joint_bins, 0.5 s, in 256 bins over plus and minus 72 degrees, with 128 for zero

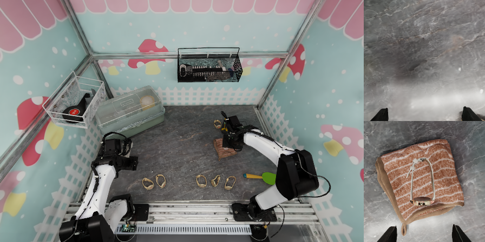R joints 17 91 63 -45 9 25, 329 -229 102, 32 -6 -95, -17 -99 0, 51. L joints 10 55 36 -46 7 15, 221 325 100, 42 -4 -91, -9 -100 0, 71. Camera -122 47 861, 64 0 -77, 0 -100 0

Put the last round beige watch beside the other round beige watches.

124 157 166 109 126 161 126 128 128 128 128 128 128 202
